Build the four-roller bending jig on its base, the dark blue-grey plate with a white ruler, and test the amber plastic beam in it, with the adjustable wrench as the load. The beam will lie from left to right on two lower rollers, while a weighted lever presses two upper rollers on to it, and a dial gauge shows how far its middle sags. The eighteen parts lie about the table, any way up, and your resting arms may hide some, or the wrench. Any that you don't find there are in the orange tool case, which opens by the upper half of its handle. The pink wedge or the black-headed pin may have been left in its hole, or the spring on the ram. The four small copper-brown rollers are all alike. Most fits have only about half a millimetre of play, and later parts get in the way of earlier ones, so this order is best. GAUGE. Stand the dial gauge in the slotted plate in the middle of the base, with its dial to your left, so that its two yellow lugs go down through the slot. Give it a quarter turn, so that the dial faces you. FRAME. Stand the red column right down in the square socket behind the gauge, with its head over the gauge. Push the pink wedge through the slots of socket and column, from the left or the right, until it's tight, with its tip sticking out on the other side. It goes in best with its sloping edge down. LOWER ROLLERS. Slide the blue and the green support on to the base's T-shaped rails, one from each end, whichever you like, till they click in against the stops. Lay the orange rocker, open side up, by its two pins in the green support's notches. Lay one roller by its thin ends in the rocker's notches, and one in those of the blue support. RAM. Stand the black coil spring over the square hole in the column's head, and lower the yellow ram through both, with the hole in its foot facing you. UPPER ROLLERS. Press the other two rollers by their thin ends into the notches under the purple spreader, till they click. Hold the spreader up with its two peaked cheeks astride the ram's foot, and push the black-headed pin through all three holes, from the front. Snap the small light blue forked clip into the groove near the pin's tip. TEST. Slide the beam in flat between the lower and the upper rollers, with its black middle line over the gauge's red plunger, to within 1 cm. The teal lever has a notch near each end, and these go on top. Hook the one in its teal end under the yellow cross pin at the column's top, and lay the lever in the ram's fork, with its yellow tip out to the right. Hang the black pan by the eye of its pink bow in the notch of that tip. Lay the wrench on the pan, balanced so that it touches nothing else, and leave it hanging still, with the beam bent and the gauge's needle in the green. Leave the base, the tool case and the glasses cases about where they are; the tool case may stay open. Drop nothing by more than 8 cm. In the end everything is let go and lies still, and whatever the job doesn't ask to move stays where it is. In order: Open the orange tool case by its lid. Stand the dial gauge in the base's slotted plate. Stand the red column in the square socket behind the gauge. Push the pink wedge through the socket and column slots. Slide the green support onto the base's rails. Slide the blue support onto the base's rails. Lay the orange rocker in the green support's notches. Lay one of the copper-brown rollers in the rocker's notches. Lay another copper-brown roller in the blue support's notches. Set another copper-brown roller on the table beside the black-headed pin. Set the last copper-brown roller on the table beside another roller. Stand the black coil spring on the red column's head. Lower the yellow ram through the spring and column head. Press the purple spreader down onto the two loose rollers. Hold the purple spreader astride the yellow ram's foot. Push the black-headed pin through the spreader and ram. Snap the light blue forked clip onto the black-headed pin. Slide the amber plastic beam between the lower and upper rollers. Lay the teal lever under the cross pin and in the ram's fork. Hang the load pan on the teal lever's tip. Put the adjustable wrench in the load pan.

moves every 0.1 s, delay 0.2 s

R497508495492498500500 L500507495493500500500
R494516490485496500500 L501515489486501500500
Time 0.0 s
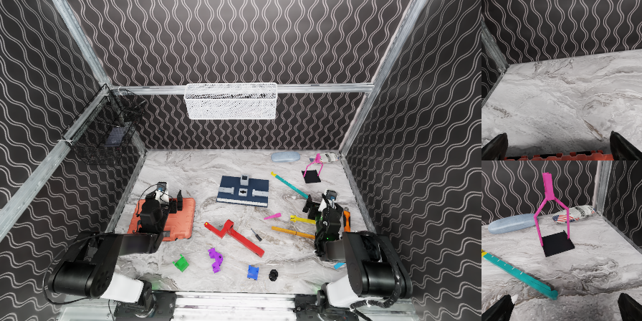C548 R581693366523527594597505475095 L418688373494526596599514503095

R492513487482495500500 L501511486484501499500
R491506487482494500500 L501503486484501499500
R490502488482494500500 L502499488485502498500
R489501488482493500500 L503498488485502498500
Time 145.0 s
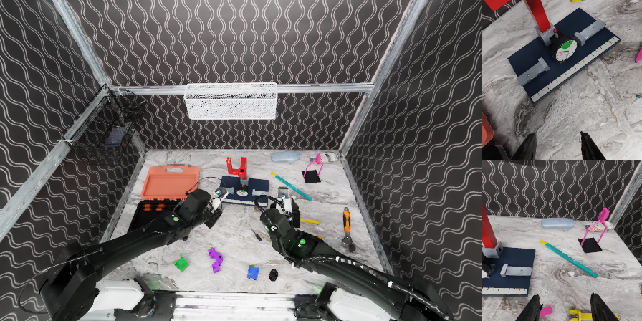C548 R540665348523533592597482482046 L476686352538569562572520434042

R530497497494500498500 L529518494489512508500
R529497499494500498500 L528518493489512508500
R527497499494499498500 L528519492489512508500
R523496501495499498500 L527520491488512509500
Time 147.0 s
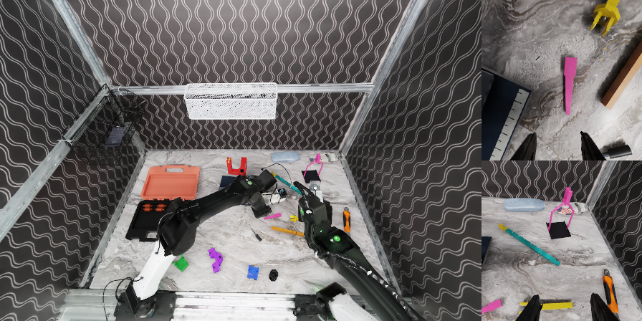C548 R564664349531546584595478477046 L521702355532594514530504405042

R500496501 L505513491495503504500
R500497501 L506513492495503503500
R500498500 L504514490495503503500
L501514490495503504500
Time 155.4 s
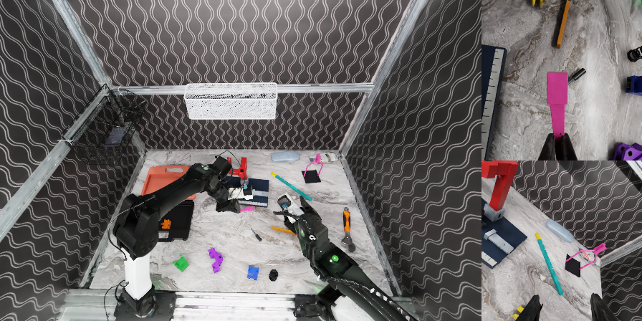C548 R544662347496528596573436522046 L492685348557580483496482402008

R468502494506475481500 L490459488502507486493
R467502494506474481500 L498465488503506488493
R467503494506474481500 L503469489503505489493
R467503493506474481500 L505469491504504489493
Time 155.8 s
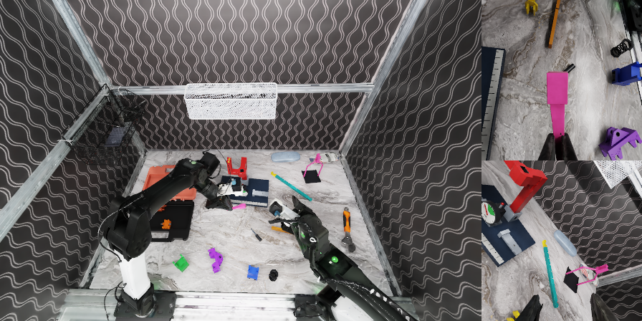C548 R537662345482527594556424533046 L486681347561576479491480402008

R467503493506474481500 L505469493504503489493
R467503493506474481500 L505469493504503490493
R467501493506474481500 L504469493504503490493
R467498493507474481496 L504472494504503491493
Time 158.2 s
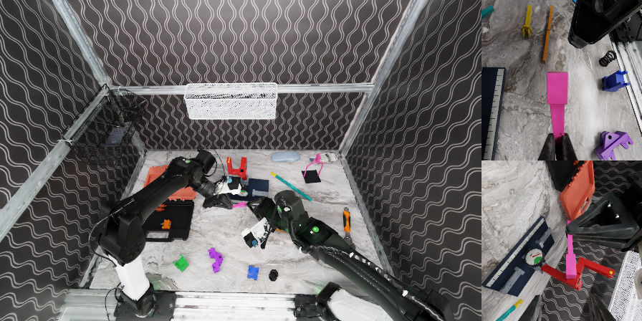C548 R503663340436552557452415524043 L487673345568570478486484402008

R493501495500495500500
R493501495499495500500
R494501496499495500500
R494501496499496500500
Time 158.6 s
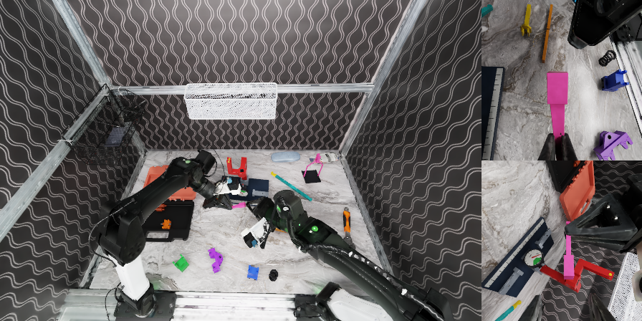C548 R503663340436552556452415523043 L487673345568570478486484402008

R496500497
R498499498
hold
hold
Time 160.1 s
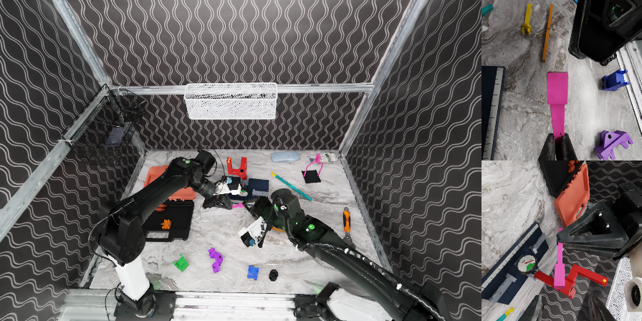C548 R499662341433549555454414520043 L487673345567571479486484402008

R497510505
R496510505
R496509506500503501500
R497508506501503501500
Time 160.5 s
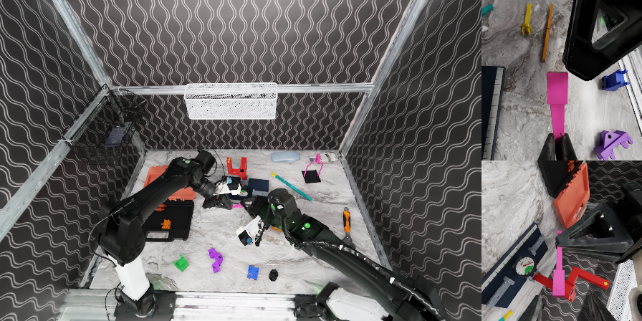C548 R498664342433549555454414520043 L487673345567571479486484402008

R496508507501503501500
R496508507501503501500
R496509506
R497509506
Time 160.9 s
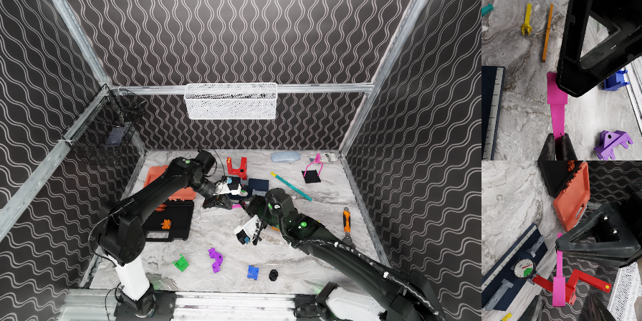C548 R496665343433549555454414520043 L487673345567571479486484402008

R497508505500503501500
R498507504
R500506503
R501504502
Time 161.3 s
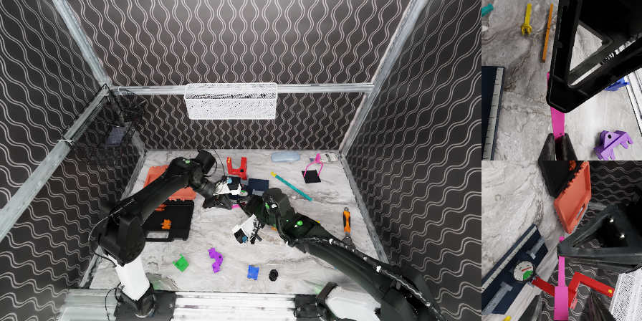C548 R494667344433550555453414520043 L487673345567571479486484402008

R502503502
R502504502
R502504502
R502504501
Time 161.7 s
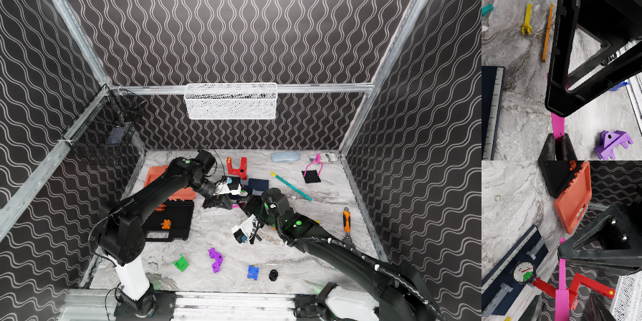C548 R494667345433549556454414520043 L487673345567571479486484402008

R501504500
R501502500
hold
hold
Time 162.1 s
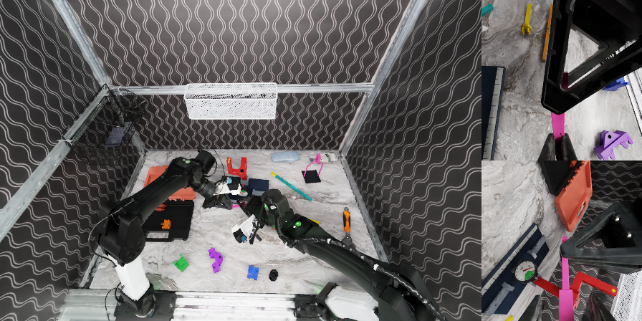C548 R495668345434549557455414521043 L487673345567571479486484402008

hold
hold
R500500500500499500460
R500500500500499500460
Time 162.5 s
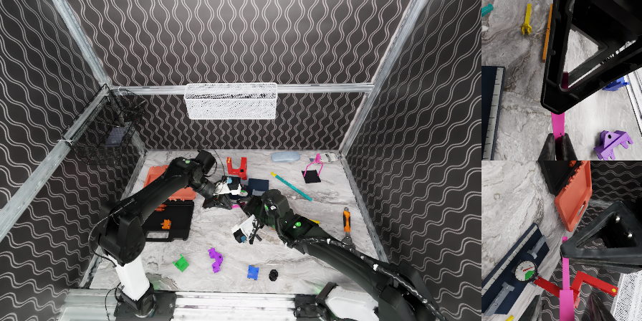C548 R495668345434549557455413521032 L487673345567571479486484402008

R500500500500499500480
R500500500500500500491
R500500500500500500491
R500500500500499500491
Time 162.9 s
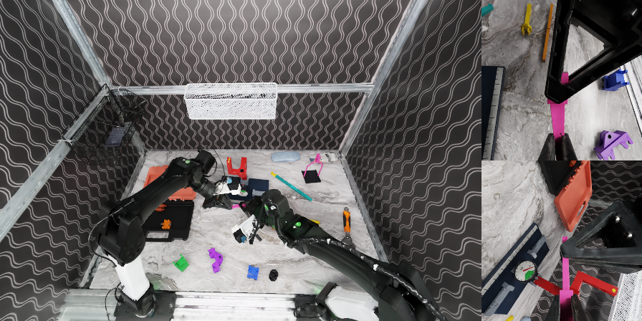C548 R495668345434549557455414521011 L487673345567571479486484402008

hold
hold
R499500498
hold
hold
L501500501500500500515
L501500501500500500515
L501500501500500500513
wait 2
R501500502
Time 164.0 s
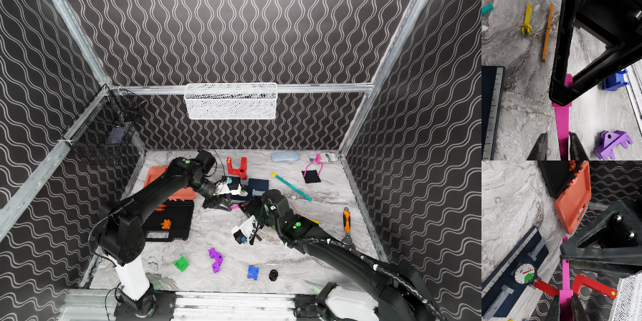C548 R494668344433549556455413521011 L487673345567571479486484402022

R501500502 L498498500499500501500
L495496499
L491492500
L486490500498501501500
L483487503
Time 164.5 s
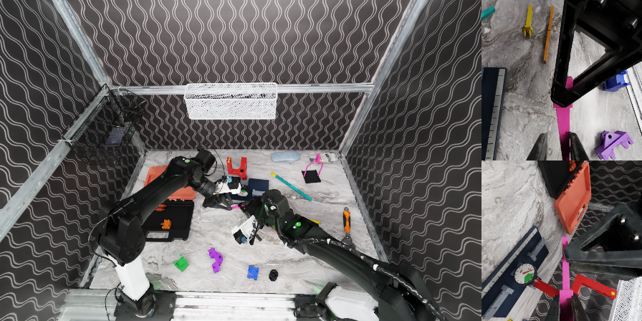C548 R494668344433549556454413521011 L486671345567571479486484402022

L482486503
R505503502496500501490 L486491502
R510506502492499503490 L489497501498501501500
R520512508487499505490 L488503500497499502500
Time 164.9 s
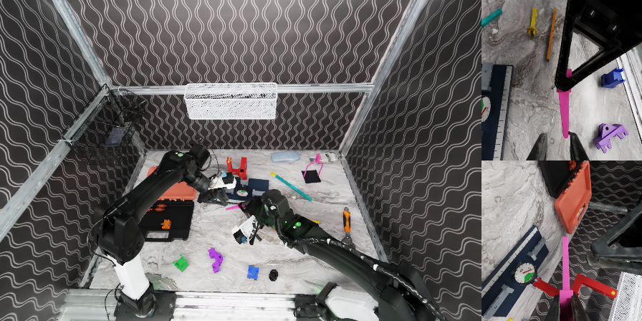C548 R495668345433549556455413521011 L482665347568571481487487402022

R527517510482499507490 L484507500497497502500
R521517506483498507490 L484508500498496502500
R519519505481498508490 L473507498498493504500
R519519506480498509490 L464505497499490504500
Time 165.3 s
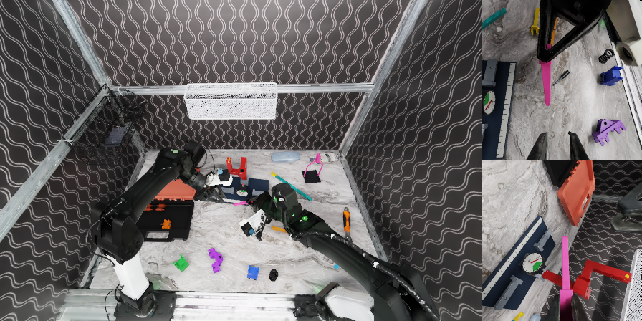C548 R505671352434551555460414532011 L478665348568571482490485402022

R518518506481498509490 L462502498500489504500
R518516510481500509490 L459502498500488505500
R513510510483499510490 L458504498499488506500
R512507513483500510490 L456506496498487506500
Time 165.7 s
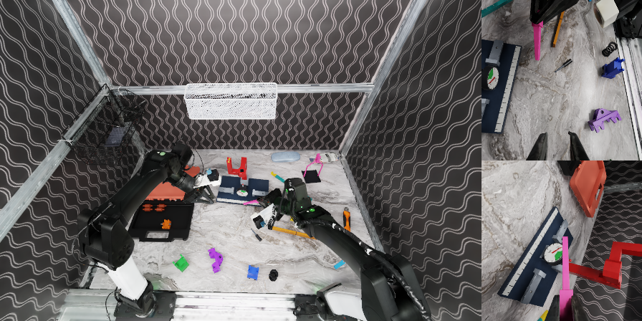C548 R514679356432556547467419549011 L466664348567573491502486401022

R513507515483501510490 L453507496498486506500
R513508514482501510490 L453506495498486506500
R511509513481501511490 L455506494498487506500
R510510513480501511490 L454506494497487506500
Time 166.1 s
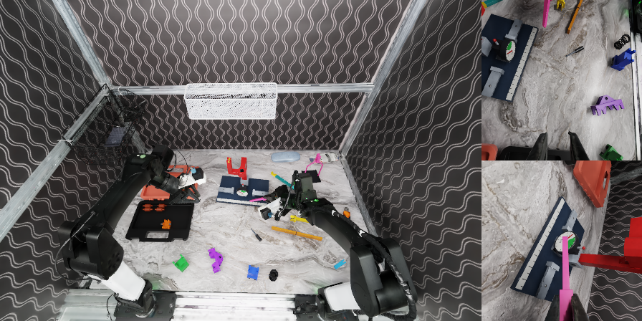C548 R520683362431558543474424560011 L454663349565576501517487402022

R509511513480501511490 L454507493497487505500
R507510511480501511490 L457507493497488505500
R507512513478502512490 L457507493497489505500
R506514515476503513490 L457506493497489505500
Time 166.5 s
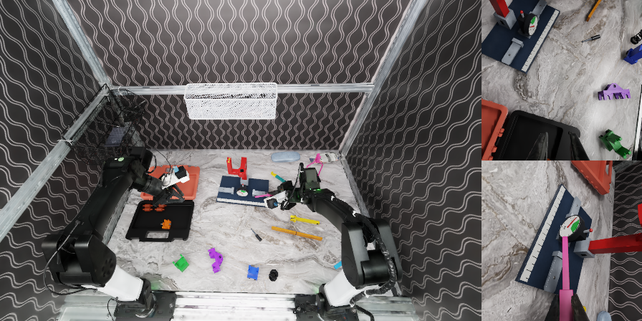C548 R526688370429559538482433572011 L439663350561578512534488407022

R503510511480502511490 L467507493497492504500
R502512511478503512490 L472506493498493503500
R501512513476504513490 L476505493498494503500
R499515520473505515490 L480506493498495502500
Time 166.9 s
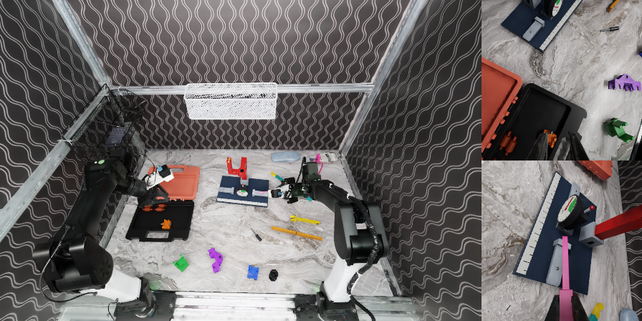C548 R529694377426560531491446584011 L427662350556580521546490412022

R499519521471506515490 L483506494497496502500
R495519519469506516490 L492507494497499501500
R492517518469506516490 L496507494497500501500
R487516517470505516490 L498506494
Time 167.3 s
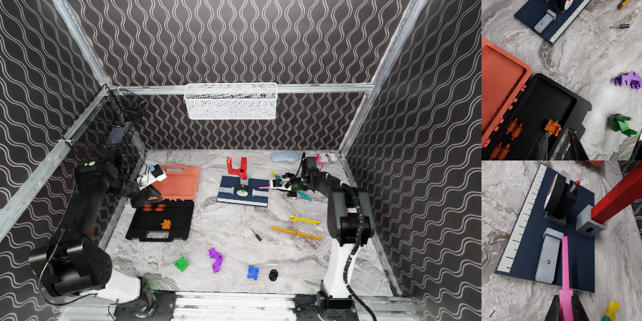C548 R531701387422558525500461592011 L422662350554581524551491414022

R484514514471505515490 L498506494
R485509505476503513490 L498506494
R485506503479503511490 L498506494
R484504502482502510490 L498506495
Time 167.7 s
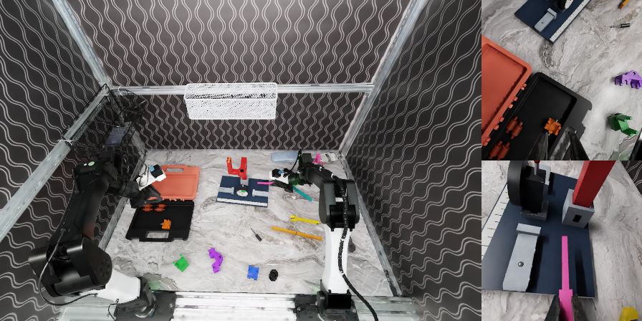C548 R529708396418554519509480598011 L422662350554581523551491414022

R483503504484502510490 L499504496
R484504499486501509490 L500502498
R484504496487500508490
R484501497489499507490
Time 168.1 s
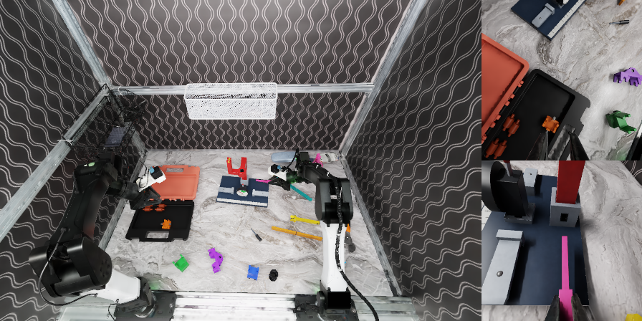C548 R527710400416552517513490599011 L422664349553582522551489414022

R484500499491499507490
R484500497491499507490
R485501495491499507490
R486501495493498506490
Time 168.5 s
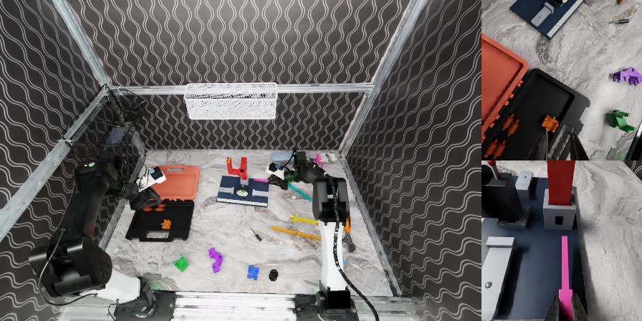C548 R525710401416551516515494599011 L422664349553582521551489414022

R485500495494498505490
R487499495495498505490
R489499495495498505490
R491499495495498505490
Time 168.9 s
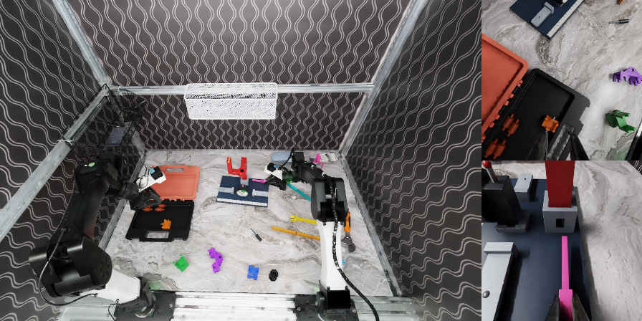C548 R523711401415551514514496599011 L422664349553582521551489414022

R493499495495498505490
R493499495495498505490
R493499495495498505490
R493500494495499504490
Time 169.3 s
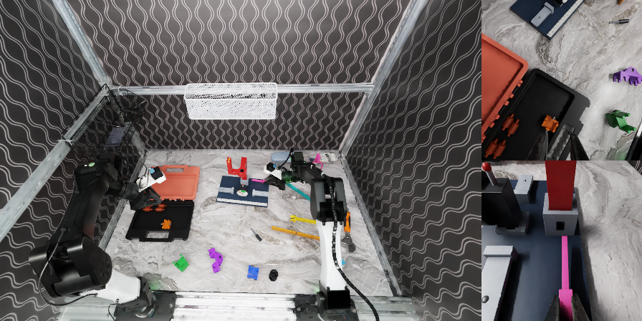C548 R522711402415551514514496599011 L422664349553582521551489414022

R495500494496499503490
R496499496497499502490
R499500497
hold
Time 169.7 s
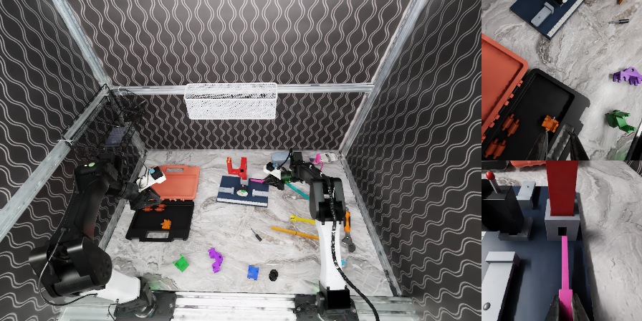C548 R521711400413548512513500599011 L422664349553582521551489414022

hold
hold
hold
hold
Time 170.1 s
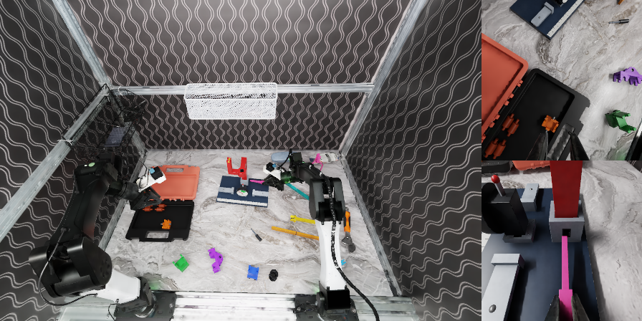C548 R521711400413547511513501599011 L422664349553582521551489414022

R500500502
R500501502501500498490
R499501502
R497502501
R496503500
R495503500
R495503501
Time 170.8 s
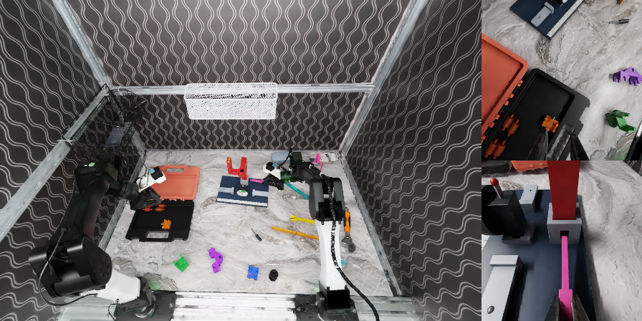C548 R520710400413547511513500599011 L422664349553582521551489414022

R496503502
R496503502501500497490
R496503503
R496503503501500497490
